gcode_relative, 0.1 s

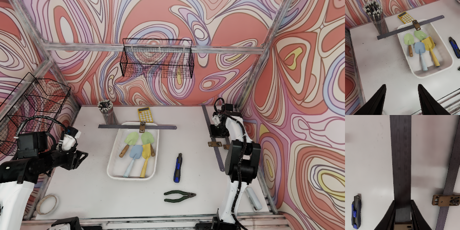R 453 -348 94, 23 16 -96, 5 -99 -15, 27. L 263 283 269, 61 -25 -75, -38 -92 0, 59. Camera -77 -74 910, 64 -4 -76, -3 -100 3

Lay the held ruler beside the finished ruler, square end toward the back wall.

T1 G91 G1 X3.5 Y0.2 Z-11.4 A0.0 B0.0 C0.0 S0.0
T2 G91 G1 X0.0 Y0.0 Z0.4 A0.2 B0.0 C-0.1 S60.4
